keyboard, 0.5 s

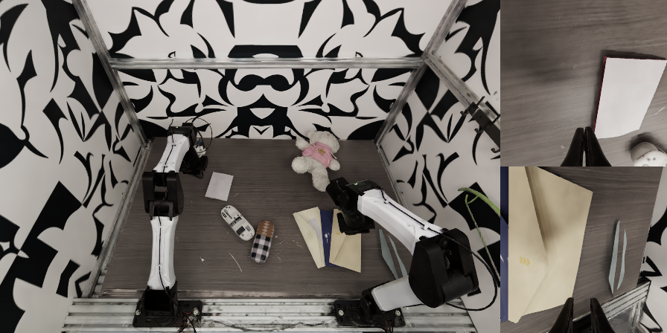R 371 790 355, 44 90 3, 90 -44 -5, 14. L -197 841 614, 18 98 1, 98 -17 -10, 0. Camera 904, 1 78 62, 100 -1 0

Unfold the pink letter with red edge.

R> a58 r1 w33 i2 e2 j12 L> d2 f6 s1 e1
